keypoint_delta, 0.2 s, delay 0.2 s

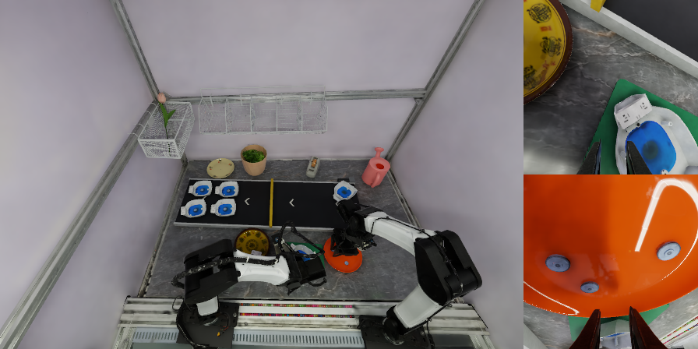R 264 854 318, -30 95 -11, 11 -8 -99, 25. L 73 837 292, 0 78 63, 92 -25 31, 21. Camera 894, -2 76 65, 100 3 0

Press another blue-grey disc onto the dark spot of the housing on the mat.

R500489509501498523501505513 L502498501503495505495498502
